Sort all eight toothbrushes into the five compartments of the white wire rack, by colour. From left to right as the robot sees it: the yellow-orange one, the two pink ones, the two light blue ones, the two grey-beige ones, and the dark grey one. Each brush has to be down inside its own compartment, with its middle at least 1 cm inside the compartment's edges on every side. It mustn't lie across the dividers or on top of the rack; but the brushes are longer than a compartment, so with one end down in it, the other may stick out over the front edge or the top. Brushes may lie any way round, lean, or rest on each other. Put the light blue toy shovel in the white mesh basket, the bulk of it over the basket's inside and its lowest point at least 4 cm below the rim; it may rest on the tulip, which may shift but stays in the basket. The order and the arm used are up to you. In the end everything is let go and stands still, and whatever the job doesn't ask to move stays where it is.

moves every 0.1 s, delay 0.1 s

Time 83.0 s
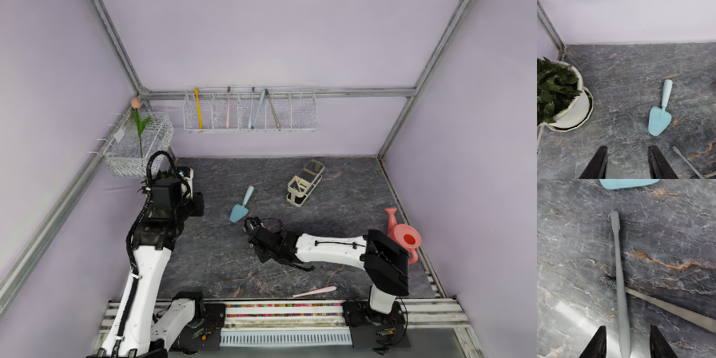C551 R494705335469584546582499557036 L440651355502559581600501497034

hold
hold
hold
hold
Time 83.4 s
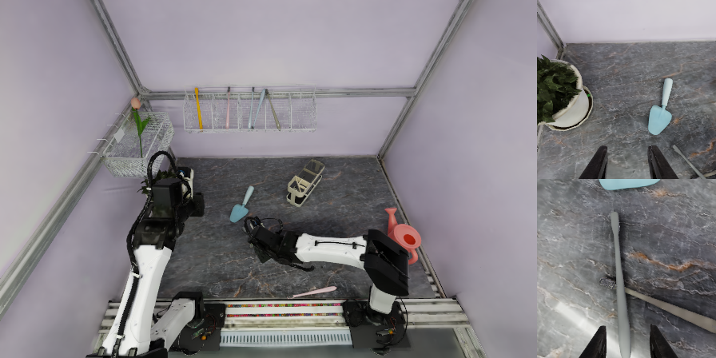C551 R494705335469583546582499557036 L440651355502560580600501497034

hold
R495504500500497501500
R489507501501495503500
R487519501501492503500
R487529500501491503500
R495535497500492501500
R501535497499494499500
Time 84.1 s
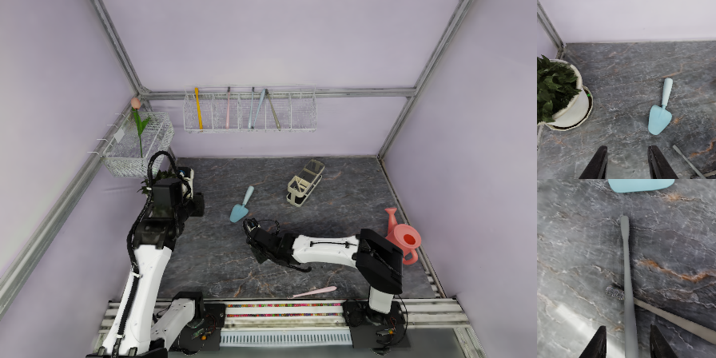C551 R490710335466582546580500560036 L440652355502560580600501497034

R502527497498496499500
R501521498499497500500
R503517498499498500495
R506517497498498498495
